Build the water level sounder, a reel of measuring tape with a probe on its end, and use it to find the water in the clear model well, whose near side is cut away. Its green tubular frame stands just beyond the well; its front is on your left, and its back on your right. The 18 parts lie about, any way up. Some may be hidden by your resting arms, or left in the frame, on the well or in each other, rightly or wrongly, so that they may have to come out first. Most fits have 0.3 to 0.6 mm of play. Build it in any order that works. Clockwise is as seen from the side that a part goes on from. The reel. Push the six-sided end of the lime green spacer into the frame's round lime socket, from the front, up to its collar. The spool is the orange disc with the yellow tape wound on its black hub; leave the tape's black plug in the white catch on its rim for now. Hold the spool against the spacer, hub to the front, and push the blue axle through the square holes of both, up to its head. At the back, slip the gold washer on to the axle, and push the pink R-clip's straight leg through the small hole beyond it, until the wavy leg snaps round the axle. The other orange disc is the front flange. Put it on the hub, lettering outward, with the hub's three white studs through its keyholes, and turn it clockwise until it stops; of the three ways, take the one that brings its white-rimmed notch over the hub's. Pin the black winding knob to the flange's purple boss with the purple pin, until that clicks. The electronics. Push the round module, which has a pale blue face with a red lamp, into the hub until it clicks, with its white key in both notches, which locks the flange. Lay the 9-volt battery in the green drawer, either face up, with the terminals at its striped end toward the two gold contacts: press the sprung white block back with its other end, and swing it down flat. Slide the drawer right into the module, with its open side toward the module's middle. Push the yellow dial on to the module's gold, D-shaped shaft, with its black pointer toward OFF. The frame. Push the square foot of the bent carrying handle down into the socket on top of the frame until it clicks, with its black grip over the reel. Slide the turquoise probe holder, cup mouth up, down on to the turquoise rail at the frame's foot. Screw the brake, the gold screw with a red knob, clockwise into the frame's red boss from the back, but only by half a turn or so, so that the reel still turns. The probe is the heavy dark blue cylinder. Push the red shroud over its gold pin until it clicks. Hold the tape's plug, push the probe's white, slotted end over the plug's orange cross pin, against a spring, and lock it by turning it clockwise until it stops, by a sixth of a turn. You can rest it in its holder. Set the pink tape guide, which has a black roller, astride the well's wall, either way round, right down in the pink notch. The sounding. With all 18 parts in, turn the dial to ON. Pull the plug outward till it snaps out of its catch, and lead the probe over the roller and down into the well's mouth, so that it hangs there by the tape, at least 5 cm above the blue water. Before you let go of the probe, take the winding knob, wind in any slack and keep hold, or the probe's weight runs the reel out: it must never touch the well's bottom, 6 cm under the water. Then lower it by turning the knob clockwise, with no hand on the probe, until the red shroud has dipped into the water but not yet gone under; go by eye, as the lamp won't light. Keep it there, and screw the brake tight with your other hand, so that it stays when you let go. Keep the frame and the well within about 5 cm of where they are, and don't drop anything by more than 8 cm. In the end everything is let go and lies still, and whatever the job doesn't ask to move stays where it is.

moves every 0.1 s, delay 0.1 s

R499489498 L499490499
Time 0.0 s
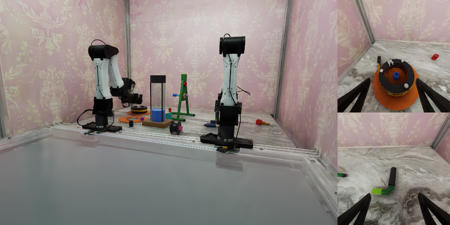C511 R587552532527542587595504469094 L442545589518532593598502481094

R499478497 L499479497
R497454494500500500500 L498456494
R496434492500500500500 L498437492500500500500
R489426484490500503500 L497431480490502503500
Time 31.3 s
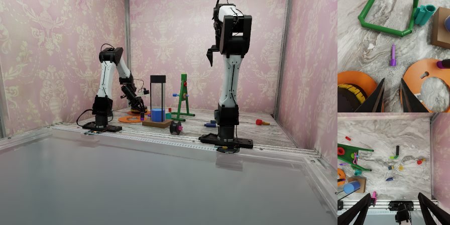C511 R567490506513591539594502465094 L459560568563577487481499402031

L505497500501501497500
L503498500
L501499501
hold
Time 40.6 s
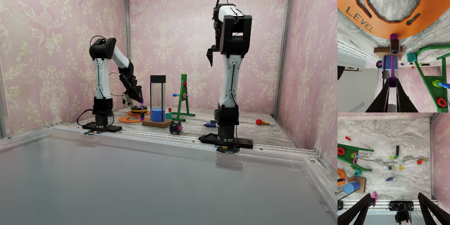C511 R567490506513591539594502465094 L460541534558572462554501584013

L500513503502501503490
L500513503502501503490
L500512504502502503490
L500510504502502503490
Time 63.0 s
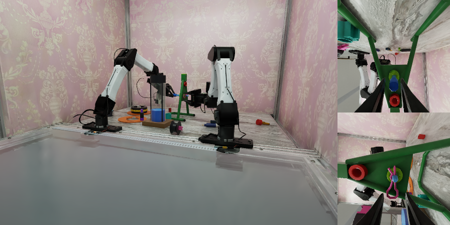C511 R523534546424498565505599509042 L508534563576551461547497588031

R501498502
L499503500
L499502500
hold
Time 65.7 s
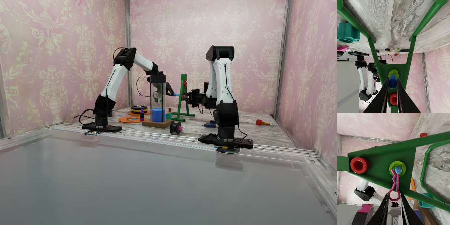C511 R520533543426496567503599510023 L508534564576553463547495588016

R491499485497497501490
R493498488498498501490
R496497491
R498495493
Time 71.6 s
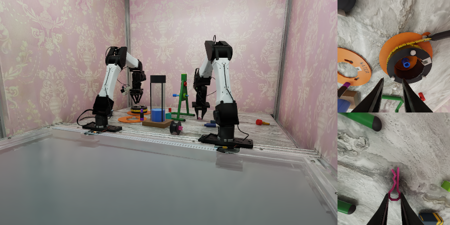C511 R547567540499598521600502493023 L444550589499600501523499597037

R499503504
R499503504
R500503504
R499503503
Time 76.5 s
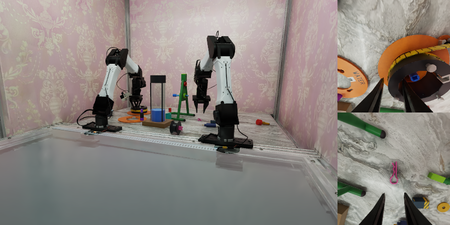C511 R547557538499597523600502493037 L442560587497600500522501598029

L500499499500500500480
L500499500500500500481
L500499500500500499481
hold
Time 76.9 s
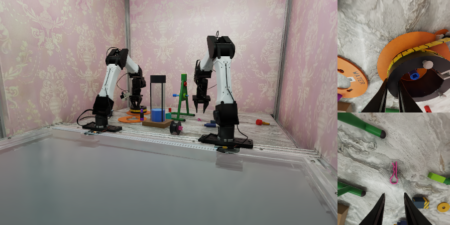C511 R547557538499597523600502493037 L442560587497600500521501598020

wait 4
L500489500
L500478499
L507467508505507497490
L514457519511514494490
L526459538522526489490
L535464549530536486490
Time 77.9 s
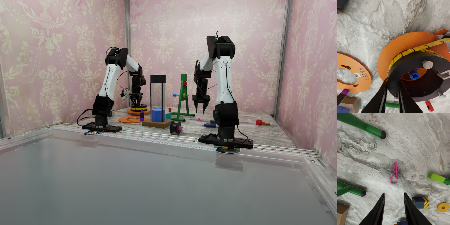C511 R547557539499597523600502493037 L443556587499600499527501596020

L541466556537542485490
L545466561541545486490
L546461561545546489490
L548452562549547490490
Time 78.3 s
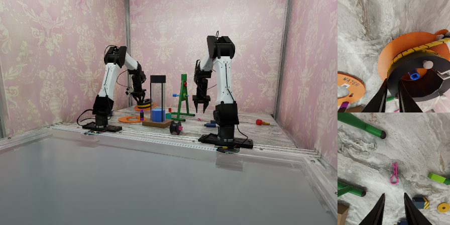C511 R547557539499597523600502493037 L450553597514597518557477579020

L549442559553547492490
L551432558556546493490
L551423554559545495490
L550416550562544496490
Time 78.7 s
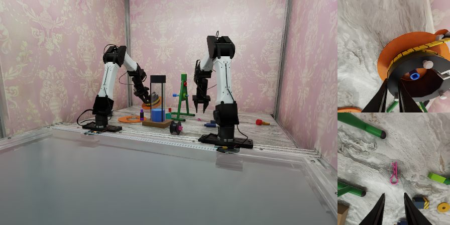C511 R547557539499597523600502493037 L459549607531587538580455538020

R499490499501498500500 L548410543564542498490
R497478498503497500500 L547403538567540500490
R492456494510491500486 L545397532569538501490
R488434490517486501486 L544392527571536502490
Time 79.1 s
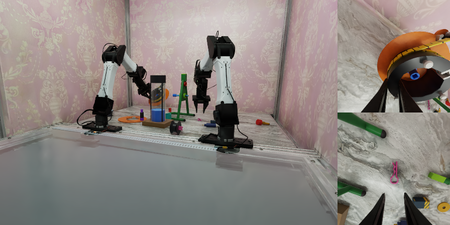C511 R547557538499597523600502494034 L468541614547570554586451487020

R485416488525481502492 L541388519573534503490
R484416483527479501500 L538384512574532503490
R481425485528478500500 L535382503576529504490
R478430490530478500500 L533379497577527505490
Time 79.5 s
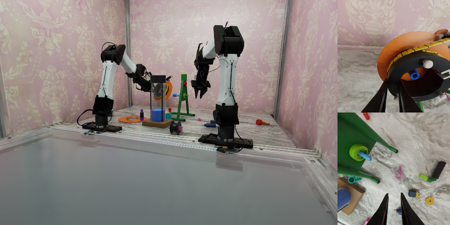C511 R542532535492589546599504510023 L475529617562547563578474443020

R475430502534478500500 L530378488579525505490
R473426511538478500500 L527378482579523505490
R470425524541480500500 L522380473580520505490
R468425533543482500500 L519382467581517505490
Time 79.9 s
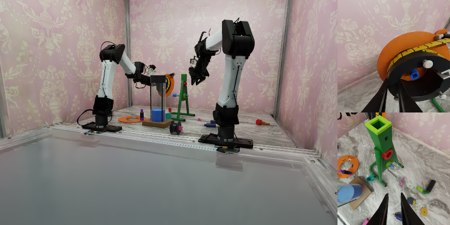C511 R535513534480571567595498530023 L481515616574522564562516423020

R467429541544484500500 L516386459581514505490
R466430545544486501500 L513388453582512505490
R464433550545488501500 L509393449580510504490
R462436554545490501500 L506398446578507503490
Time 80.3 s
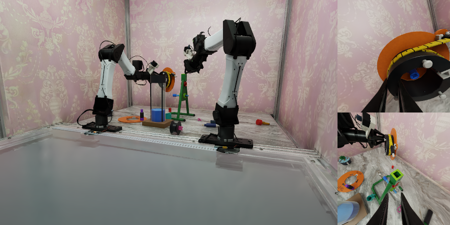C511 R525497546468544584590486541023 L485501609582498557546562436020

R461440554547491502500 L503409450568505500490
R462439551548493503500 L502419453559503498490
R471440541540495504500 L500430463546502496490
R480439531532497504500 L499440470535502494490
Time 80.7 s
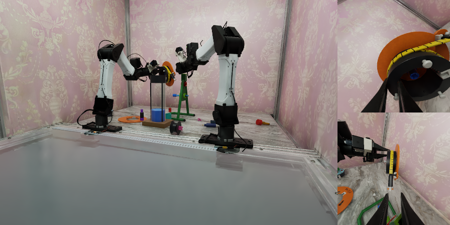C511 R512494564460518590586472543023 L487490601587481545536587467020

R491438516525499504500 L498445475527501493490
R497444505520500504500 L498449478523501493490
R500458498514500503500 L497452479521501493490
R500469498511500502500 L497452480520501492490
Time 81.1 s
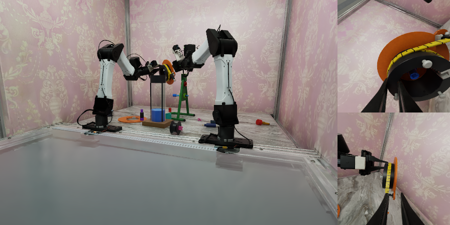C511 R508486570459503591586468540023 L487487599588477542535591476020

R501471498510500502500 L497454481519500492490
R501472498510500502500 L498462485516500493490
R501475498508500501500 L498471490512500495490
R501481498506500501500 L497481496508499496490
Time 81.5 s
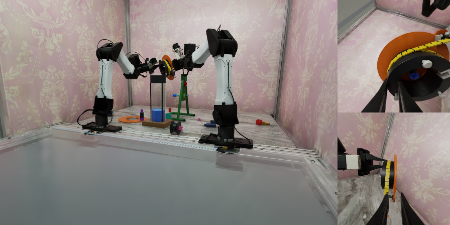C511 R508483570459499591586466539023 L487479595588470538538591485020

R501488498504500501500 L497487499505499497490
R501495498 L498491500504499498490
R501498498 L498496501
L499499503
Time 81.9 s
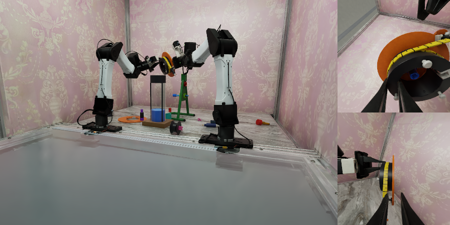C511 R508479570459494591586465537023 L487475593587465535540591491020

L499502503
L499503504
L499504504
L500504504
L500504503
L500504503
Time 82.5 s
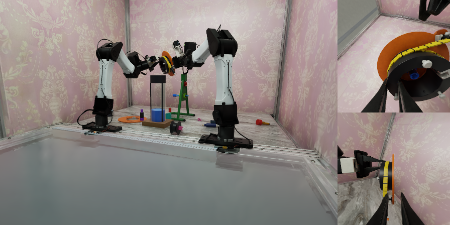C511 R508479570459494591586465537023 L487474593587464535541591493020

L500504503
R500503500 L501504502
R500504500 L501504502
R500505501 L501504502
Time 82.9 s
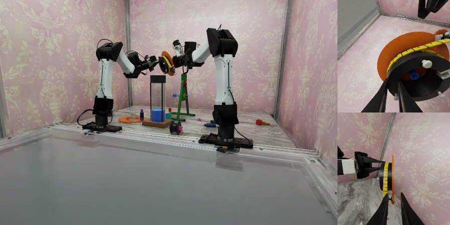C511 R508478570459493591586465537023 L487474593586464535541591493020

R500505501 L500504502
R500503501 L501504502
R500502501 L501503501
R500502500 L501503501
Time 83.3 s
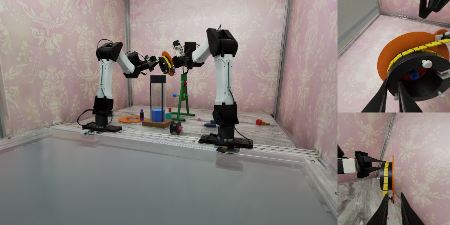C511 R508478570459493591586465537023 L487474593586464536541591492020

R500503501 L500502501
R500502500 L500502501
L500502501
hold
R497501506498500500500
R495500511
R492499516
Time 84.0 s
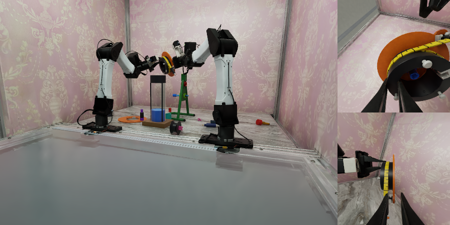C511 R508479570458495591586465537023 L487475594586465536540591492020

R490496520499500500500
R491500517
R491503516
R491503515498500500500
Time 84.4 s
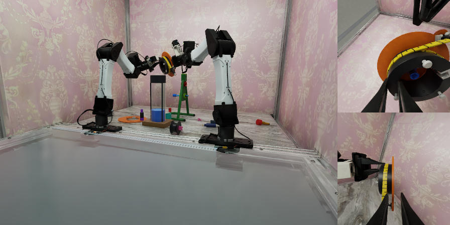C511 R507478573458495591586466538023 L487475594586465536540591491020

R491501516
R493502513
R493502513
R493502513498500501500
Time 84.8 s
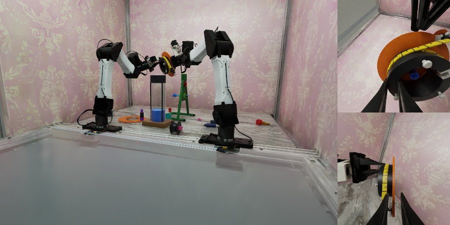C511 R506478576458496591586466538023 L487475594586465536540591491020

R492500515
R492501514
R493502512
R494503509
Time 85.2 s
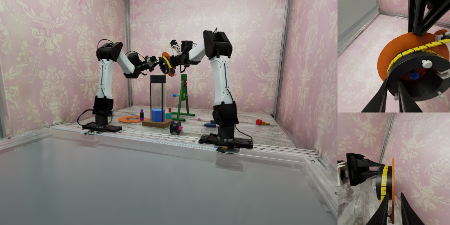C511 R505477578458497591586466539023 L487475594586465536540591491020

R495503508
R495502507
R495501507
R495501507
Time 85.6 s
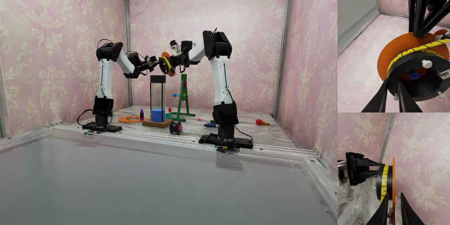C511 R504478579458497591586466539023 L487475594586465536540591491020

R496502506
R498502503
hold
hold
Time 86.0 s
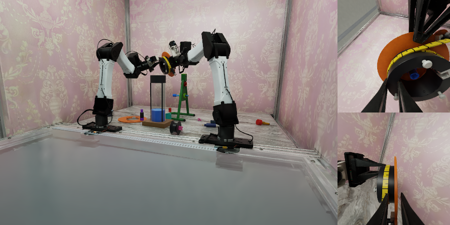C511 R503479580457498590586467540023 L487475594586465536540591491020

R501498500
hold
hold
hold
R501500500500501500477
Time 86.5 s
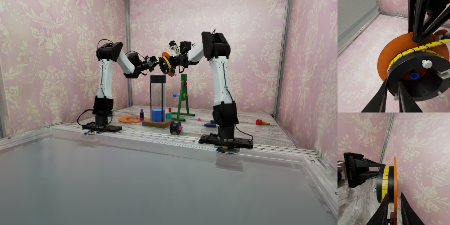C511 R503478580458498591586467539023 L487475594586465536540591491020

R500500500500500500477
R500500500500500500492
hold
hold
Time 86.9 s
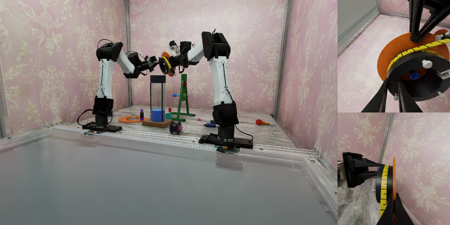C511 R503478580458498591586467539005 L487475594587465536540591491020

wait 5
L500499499500500500515
L500499499500500500515
L500499499500500500513
R500496499
R500496500 L494504497
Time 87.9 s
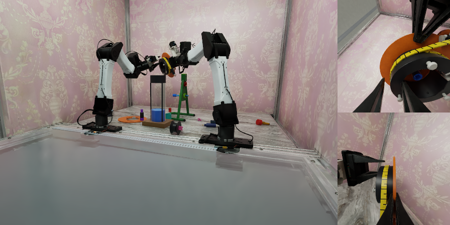C511 R503479580458499591586468539005 L486475594586464536541591492034

R500496500 L488507495
R501496499 L484509492
R501496500 L482510490
R503493500 L484508489
R504491500503501501496 L486506490
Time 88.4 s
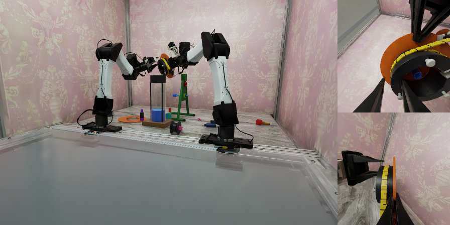C511 R501481580456500590585468542005 L483477593586464536541591492034

R505491500503502501496 L488507491
R506492501503502501496 L489507492
R506492501503502501496 L489507492
R506492500503502500496 L489508492
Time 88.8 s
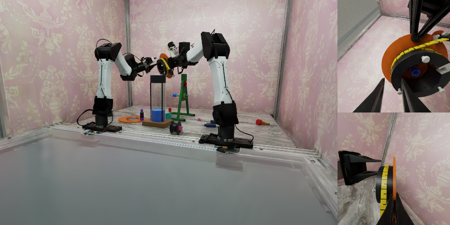C511 R501481580456500590585468542005 L480477591586463536542591493034

R504493500 L492510493497501502500
R499493498 L496513495495502502500
R496493497 L499514497495502503500
R496493497 L500514498494502503500
